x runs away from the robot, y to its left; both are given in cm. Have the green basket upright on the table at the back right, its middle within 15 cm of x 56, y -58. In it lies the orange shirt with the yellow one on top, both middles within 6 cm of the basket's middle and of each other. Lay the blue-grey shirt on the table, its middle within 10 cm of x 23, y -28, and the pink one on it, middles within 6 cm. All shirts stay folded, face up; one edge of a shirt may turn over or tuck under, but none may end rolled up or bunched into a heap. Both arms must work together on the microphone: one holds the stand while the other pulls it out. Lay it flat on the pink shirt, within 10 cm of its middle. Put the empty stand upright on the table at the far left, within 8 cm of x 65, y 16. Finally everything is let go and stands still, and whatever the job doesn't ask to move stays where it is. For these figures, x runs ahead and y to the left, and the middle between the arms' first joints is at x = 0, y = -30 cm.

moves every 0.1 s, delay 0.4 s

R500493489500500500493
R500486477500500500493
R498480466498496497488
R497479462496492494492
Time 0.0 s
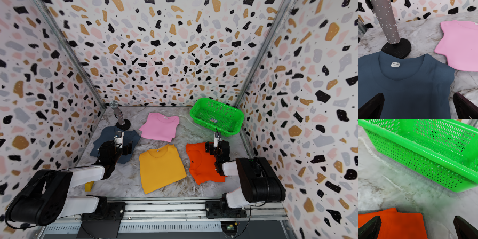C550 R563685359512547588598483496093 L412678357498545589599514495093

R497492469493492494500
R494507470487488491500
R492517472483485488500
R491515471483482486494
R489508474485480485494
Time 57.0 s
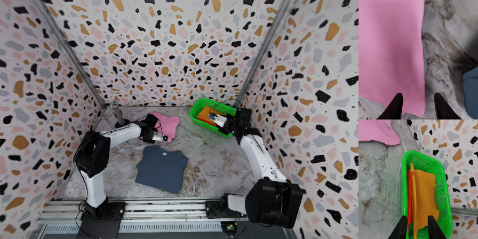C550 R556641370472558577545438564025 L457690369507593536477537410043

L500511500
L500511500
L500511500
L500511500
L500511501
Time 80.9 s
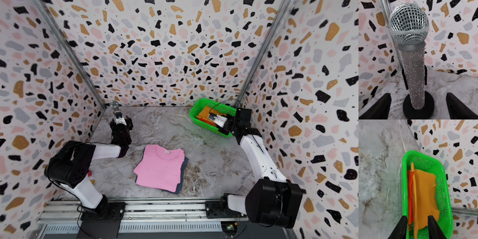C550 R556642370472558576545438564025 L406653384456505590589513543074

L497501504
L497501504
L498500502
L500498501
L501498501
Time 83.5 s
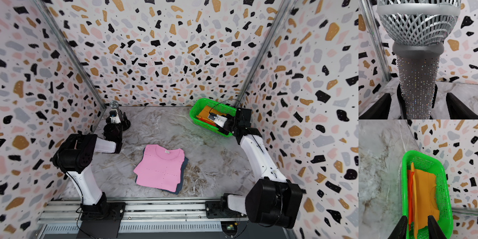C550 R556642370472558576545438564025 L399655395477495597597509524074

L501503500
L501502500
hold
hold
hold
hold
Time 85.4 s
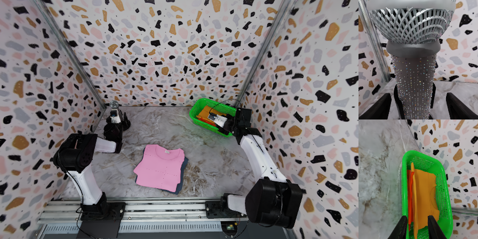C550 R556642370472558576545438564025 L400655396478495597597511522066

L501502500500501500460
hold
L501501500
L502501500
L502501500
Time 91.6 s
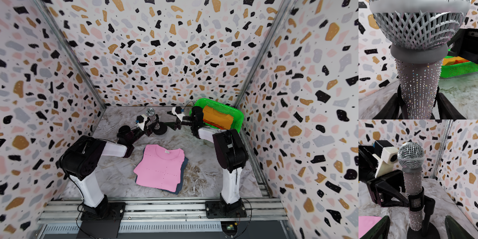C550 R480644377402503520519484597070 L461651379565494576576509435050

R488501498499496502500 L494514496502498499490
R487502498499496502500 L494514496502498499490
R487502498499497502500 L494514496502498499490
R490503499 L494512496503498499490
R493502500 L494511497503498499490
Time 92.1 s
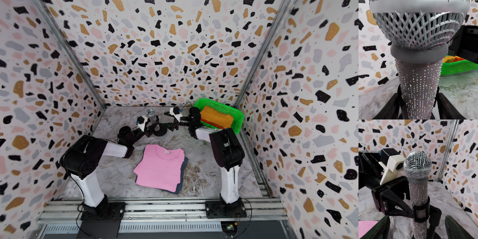C550 R476644375401500514514486598070 L461654379565496576576509435050

R496501502 L494511497503498499490
R496502502 L494511497503498499490
R496503502 L494511496503498499490
R496503502 L494511496502498499490
R497502501 L494510497
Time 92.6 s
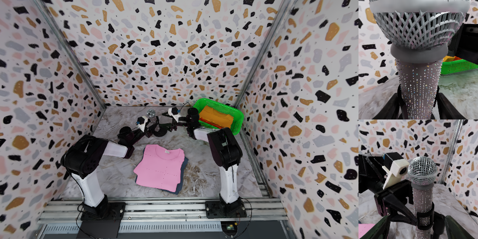C550 R473644374401499511512487598070 L461655379565496576576509435050

L495509499
L497509500
L498509500
L499509500497499501490
L499509501497499501490
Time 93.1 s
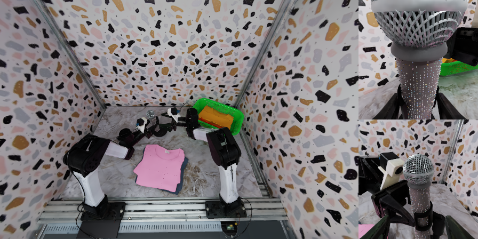C550 R472645374401499511511488599070 L461655377566492575575510435050

L499509501497499501490
L499509501497499501490
L499509501497499502490
L499509501497499502490
L499508502497499501490
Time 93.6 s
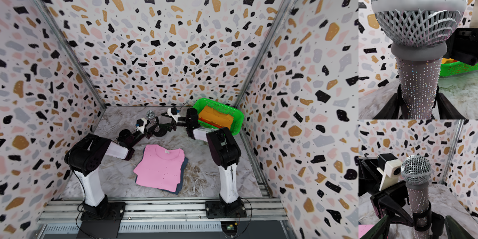C550 R472645374401498511511488599070 L461655377566490575575511435050

L499508501497499501490
L499508501497499501490
L500508501497499501490
L500508501497499501490
L500508501497499502490
L499508501497500502490
L500508500497500502490
L500507500497500501490
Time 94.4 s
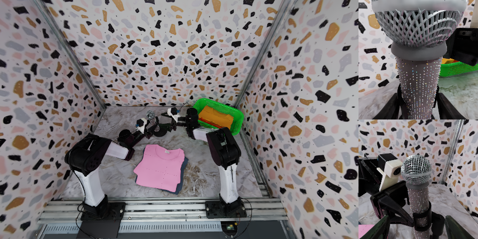C550 R472645374401498511511488599070 L461655377565490575576511436050

R491499502501500499500 L500507500497500501490
R483498503 L500507500497500501490
R475499503502500499500 L499507500497500501490
R475504503 L499507500497500501490
R479507504 L500507500497500501490
R485508505499502498500 L500507500497500501490
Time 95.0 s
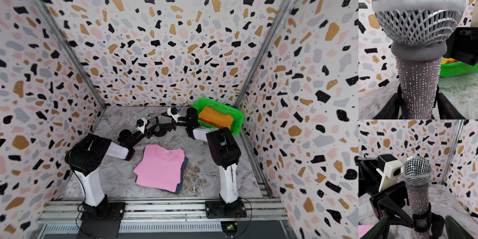C550 R471644374401498511511487599070 L461655377565490576576511436050

R489506505499502498500 L500507500
R490505504 L499507500
R490505503 L499507500
R490506503 L500506500
R490507503 L500506500
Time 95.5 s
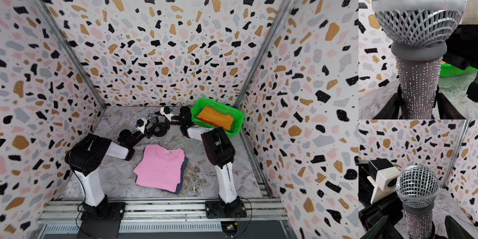C550 R462643375400498509509484598070 L461655377565490576576511436050

R492506503 L500505500
R495506502 L500505500
R497505502 L499505500
R499505502 L499505500
R499505501 L500505500
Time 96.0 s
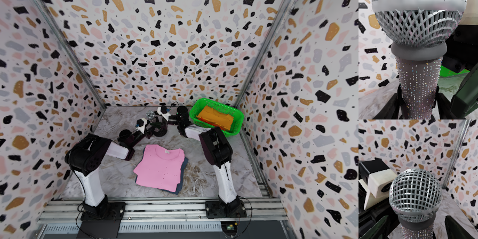C550 R459643375400498510510484598070 L461655377565490576576511436050

R499505501 L500505500
R499505501 L500505500
R499504501 L500505500
R499503500 L499505500
L500505500
L500505500
L499505500
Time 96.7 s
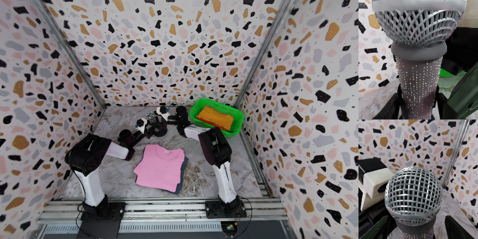C550 R458644376401499510510484598070 L461655377565490576576511436050

R500499500500500500460 L499505500
R500499500500500500460 L499505500
R500499500500500500460 L500505500
R500499500500500500463 L500505500
R500499500500500500463 L500505500
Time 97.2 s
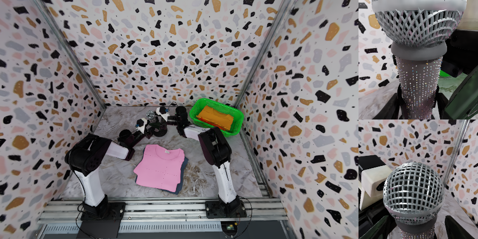C550 R458645376401500511510485598060 L461655377565490576576511436050

R500499500500500500463 L500505500
L499505500
L499505500
L500505500
L500505500
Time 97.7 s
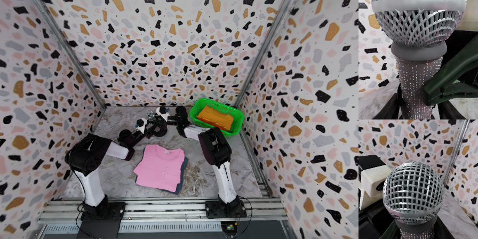C550 R458645376401500511510485598038 L461655377565490576576511436050

L500505500
L500505500
L500505500
L500505500
R500492498503499501490 L499512500496500502490
R499485497506499502490 L499519499494500502490
R499480496507499503490 L498524499492500503490
R499475495509498504490 L498529498491500503490
R499475495508498504490 L498529498491500503490
R499471494509498504490 L498529498491500503490
R499467493510498505490 L498529498491500503490
R500467493510498505490 L499529498491500503490
R500464493511498506490 L499529499491500503490
R500461492512498506490 L499529499491500503490
R500461492512498506490 L499529499491500503490
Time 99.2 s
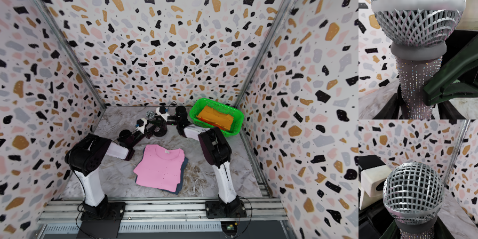C550 R457645376401500510510485598038 L461655377565490576576511436050

R500459491512498506490 L499529499491500503490
R500456491513498507490 L499529499491500503490
R500455491513498507490 L499529499491500503490
R500454491513498507490 L499529499491500503490
R500454491514498507490 L499529499491500503490
R500454490513498507490 L499529499491500503490
R500455491514498507490 L499529499491500503490
R500454491514498507490 L499529499491500503490
R500454490513498507490 L499529499491500503490
R500455491513498507490 L499529499491500503490
R500456492513498507490 L499529499491500503490
R500458492513498507490 L499529499491500503490
R501459493513498507490 L499529499490500503490
R502473496509499505490 L499529499490500503490
R503511507 L500529499491501504490
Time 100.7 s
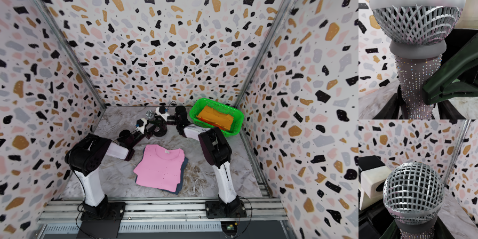C550 R457645376401501510510485598038 L461655377564490576577511437050

R503537518495505496490 L501529498491501504490
R503540520494506496490 L501529498491501504490
R503539520494506496490 L501529498491501504490
R503538520493506495490 L501529498491502504490
R503538520492507495490 L502529497491502505490
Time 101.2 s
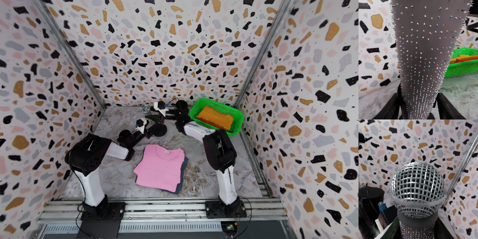C550 R456623368401489501504469595037 L460655377563490577577510437050

R503538521492507495490 L502529497491502505490
R503538521492507495490 L502529497491502505490
R502525515492505496490 L502524497493502504490
R501513509492502498490 L502519498494502504490
R501500503492501498490 L503515498495503504490
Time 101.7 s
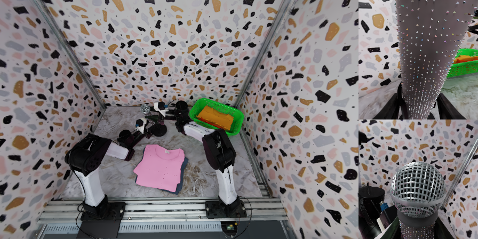C550 R455623368401488500504467594037 L460655377563490577578509438050

R500486498492500499490 L503510498496503503490
R500484497492499499490 L503510498496502503490
R499471493493499499490 L503505499497502502490
R499461489493500499490 L503500499499502502490
R499453485494500498490 L503500499499502502490
R499450485494500498490 L502500499
R498460487494500497490 L502500499
R496485485486503490490
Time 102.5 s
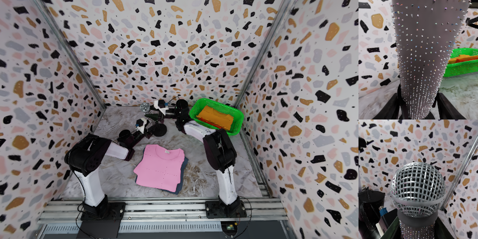C550 R456619367401488500504469595037 L460655377563490577577510437050

R492511483478505482490
R490538483473508476490 L501486499500502500490
R491555484471510473490 L501472499502502499490
R494565487472510473490 L500458500503501499490
R496573490472509473490 L499445500506501497490
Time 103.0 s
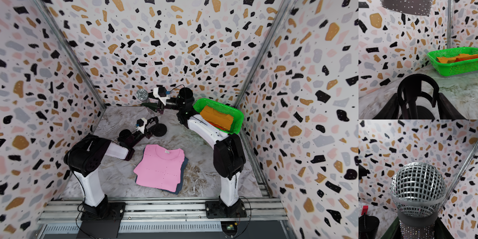C550 R458595362401483502508460591037 L461655377564491576577511437050

R497575491473508474490 L499430500510501495490
R498566491476506478490 L499428501514501493490
R499561486477505479490 L487423507517499492490
R500549485480503484490 L488425507519500491490
R501540485482501488490 L490425505521500491490
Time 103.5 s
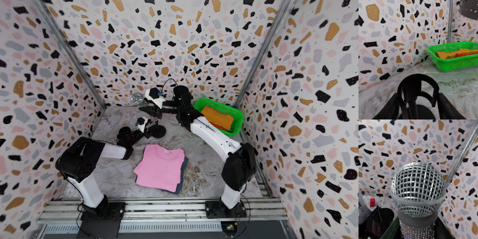C550 R456599357401502515514471595037 L461655377564501577577510436050

R501534486484499491490 L494426503522500491490
R501532486485498492490 L497427502523500491490
R500531485485497492490 L497427502523500491490
R500531485486497493490 L497427502523500491490
R499527486487497494490 L498428501523500491490
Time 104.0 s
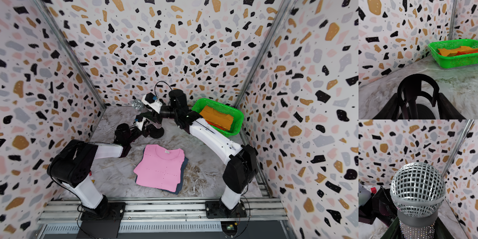C550 R456608357404517523519478596037 L458654378563507577577507437050

R500528485487500491490 L488423505524499492490
R500519489490500493490 L491428503524500492490
R501519490491503491490 L481432505523498494490
R503521492492505489490 L474448507520497496490
R504525492492508487490 L468459510518496497490
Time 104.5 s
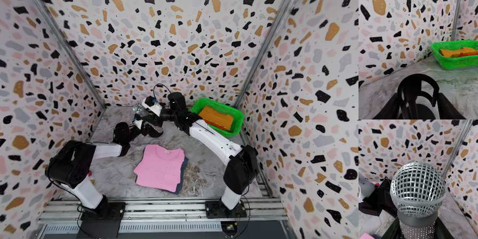C550 R456614355405523522518484597037 L456651380561506579579505439050

R504527491492508486490 L464464512517496497490
R504521494494507488490 L475466508516498498490
R505523495493508488490 L477468509516499498490
R505524495493508487490 L477472510515499499490
R505525494492509486490 L472475513514499500490
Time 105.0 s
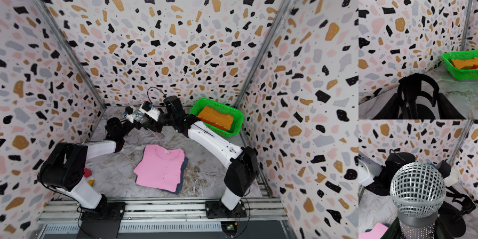C550 R456621350409536521520492598037 L444641385554499584584507446050

R504519495494507489490 L478479511514499500490
R505518496494508489490 L476483513513498501490
R504518497494508488490 L474485514512497501490
R504520495493509487490 L470484517513497501490
R502516497495507489490 L476483513513498501490
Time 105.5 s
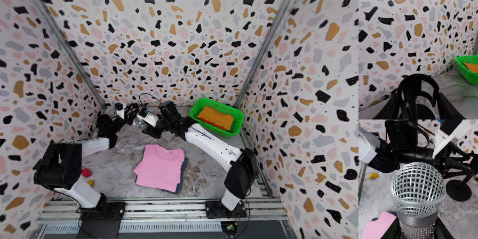C550 R457630346418551524526496596037 L430637390547495588588508453050

R502521498494508488490 L475482514513497502490
R503525498493509487490 L474482514513497502490
R502530497492509485490 L471482517513497502490
R501528498492508487490 L476483514513498502490
R502530498492508486490 L474485514512497503490
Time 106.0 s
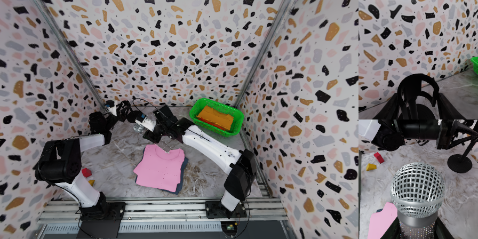C550 R458635342427563526533498595037 L415637397539495592592508462050

R503530498492509486490 L473485515512497503490
R503531496492509485490 L469486517512496503490
R503528497493507487490 L476486514512497503490
R504529496492508486490 L474486514512497504490
R504530496492508485490 L473486515512497504490
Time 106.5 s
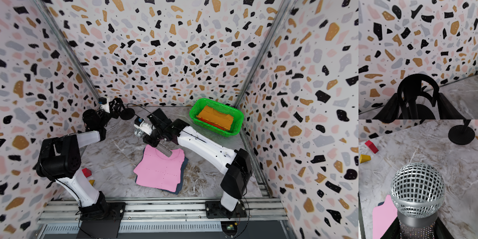C550 R458642339438573527540500592037 L402637403531495595595508469050

R504532495491509484490 L469485518512496504490
R504529495492507486490 L475486514512497504490
R506534494492507485490 L473487514512496505490
R507536494492508484490 L472488516511496505490
R506540494491508482490 L468488519511495505490
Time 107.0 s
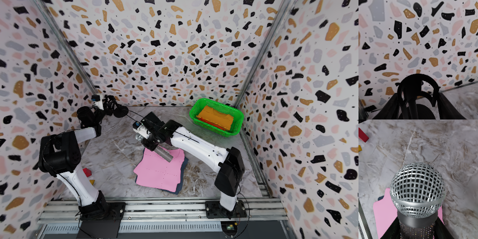C550 R458649336450583526547501588037 L388637409524495597597508477050

R506534495492506485490 L477488514511497505490
R508540496492505484490 L482498510511498505490
R510546496491505483490 L487508509511498506490
R508540498493504486490 L495507509511500506490
R507546498492503485490 L499512506512500506490
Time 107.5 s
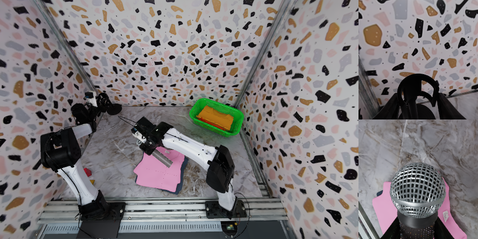C550 R458658333463590521553501585037 L375637415516494598598508484050

R508546498493502486490 L502509503514501507490
R508540498494501488490 L504498501516501508490
R508538498495501489490 L504498500515501507490
R508534498496501491490 L505498499513501507490
R507534498496501492490 L505500498512501506490
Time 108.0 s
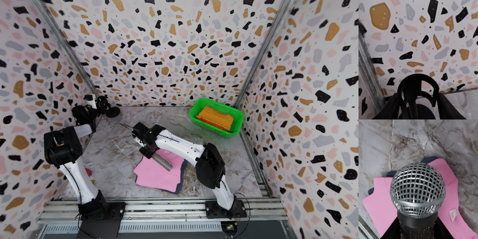C550 R459669332475596516556501583037 L369647418513499599599505487050

R508534497496500492490 L505501498512501506490
R508534497497500493490 L505504498511501506490
R508532497497500493490 L506504497510501505490
R508530497497500493490 L506504497510501505490
R507527498497500494490 L506504497510501505490
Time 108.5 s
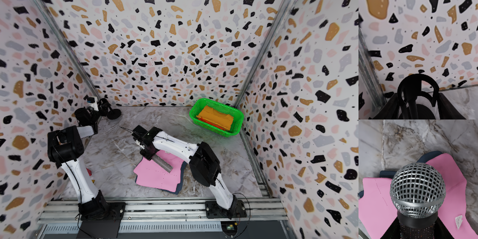C550 R459677332479597513557501582037 L369653419513500599599505487050

R508528498497500493490 L506507497509501505490
R509530497497500493490 L506510497508501504490
R509530497497500493490 L506512497507501504490
R509527496497500493490 L506512497507502504490
R509523497497500493490 L506512498507502504490
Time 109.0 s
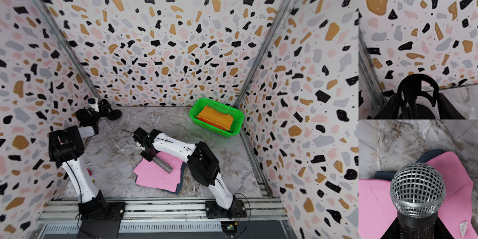C550 R459681333479597513557501582037 L369654419513500599599505487050

R508521497497500493490 L506512497507501504490
R509521497497500493490 L506512497507501504490
R509521496496501492490 L506511497506501504490
R509519496497501493490 L506512498506501504490
R508514497498500494490 L505510498506501503490
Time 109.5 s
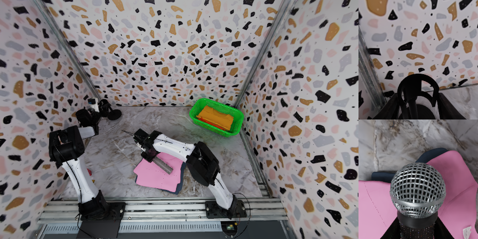C550 R458683333479597513557501582037 L369655419513499599599505487050

R505507499499500497490 L504510499504501503490
R505507499499500497490 L503508499
R505507499499500497490 L501508499
R505506499499500497490 L500508500
R505506499499500497490 L499507500
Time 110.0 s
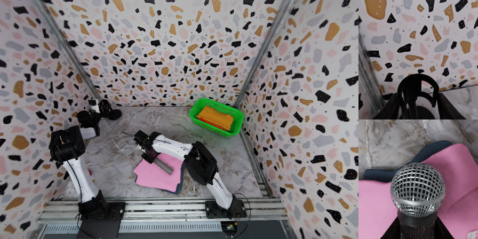C550 R459687332483598511557500582037 L369655418514494599599508486050

R505506499499500497490 L499507500
R504506499 L499507500
R504506499 L498507500
R504505499 L498507500
R505505499 L498507500
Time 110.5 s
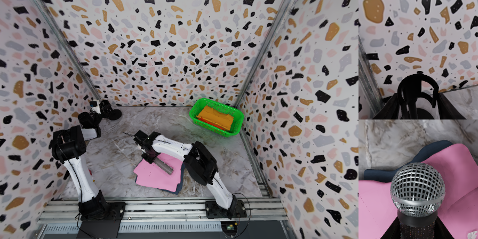C550 R459687332483598511557500582037 L370655418515491598598511486050

R504505499 L498507500
R504505499 L498506500
R504505499 L498506500
R504505499 L498506500
R504505499 L498506500
R504505499 L499506500
R504505499 L498506500
R504505499 L499506500
R504505499499500498524 L499505500
R504505499499500498524 L499504500
R504505499499500498521 L499504500
R501498500 L500503500
R500483500 L500502500498500499507
R500471500
R501457499 L500501500498500499514
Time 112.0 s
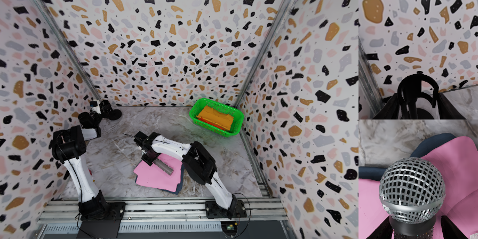C550 R461689332486599510557499582059 L371655418515491598598511486050

R501445499502500505500 L500501500498500499512
R501440499503500506500 L501498500499500499508
R507435495505500508500 L505489501503501499516
R509430494506500511500 L508484501504503499516
R511431492507500512500 L509483501505503499509
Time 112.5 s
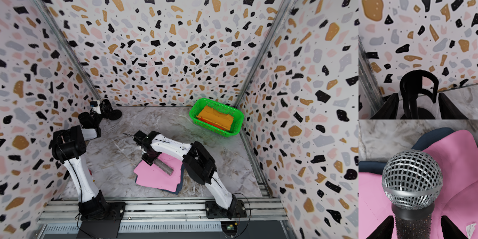C550 R462686331489599508557499582059 L370657418514494599599511487058

R513438490507500511500 L508480491505504499500
R514448489506500510500 L506477482506503499500
R510465492504500507500 L503469470506503500500
R504475495503500506500 L499450463508503501500
R499482499502500505500 L498434467512503503500
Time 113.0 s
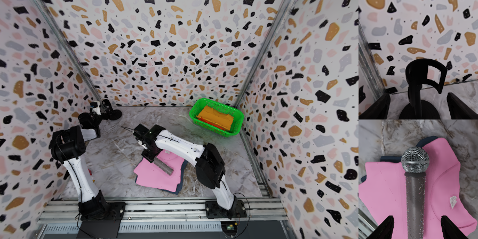C550 R465668329484598512557499582059 L368660418512498599599510489077

R498485499502500505500 L500427472513503503500
R498485499502500505500 L504434478512504503500
R497484500502500505500 L507447480509505501500
R497485500502500505500 L506454482507504501500
R497486500502500505500 L505460485506504500500
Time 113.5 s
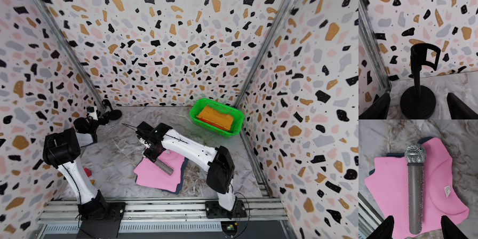C550 R469661326481597515557499582059 L366660407510502599599507490077

R497490500502500504500 L506463487505504500500
R496495501 L506465489505504500500
R497500501 L507468490505504500500
R497502501 L506468490505503500500
R498503500 L506468490505503500500
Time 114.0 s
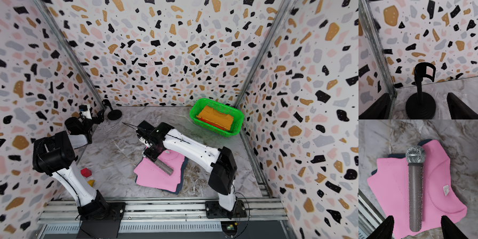C550 R469658326478596516557499582059 L365649401511497599599509490077

R499503500 L506467490505503500500
R499503500 L506468491505503500500
R500503500 L506471493505503500500
R500503499 L506474494505503500500
R500503500 L506476495504503500500
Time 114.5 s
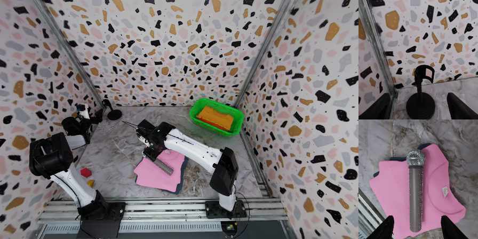C550 R469656327476596518557499582059 L365647398511497599599509489077

R500503499 L506476495505503500500
R500503500 L507475495505503500500
R500503500 L506476496505503500500
R500503500 L504483497504502501500
R500503500 L502492499
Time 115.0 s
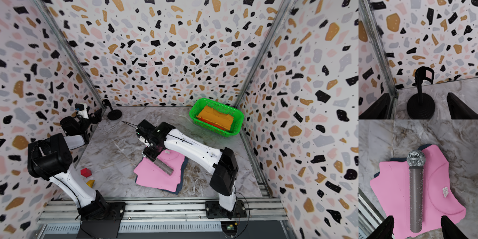C550 R468656327476595518557499582059 L365645397511497599599509489077

R500503500 L500498500
R500503500
R500502500
hold
hold
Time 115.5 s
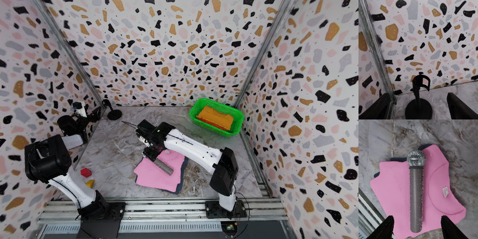C550 R468656326476595518557499582059 L367639396514494599599510487077

hold
L499502501
L499502501
L499502501
L499502501
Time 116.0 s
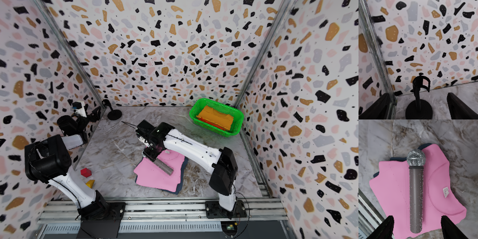C550 R468657327477596517557499582059 L367638396514493599599510487077

L499502501
L499502501
L499502501
hold
hold
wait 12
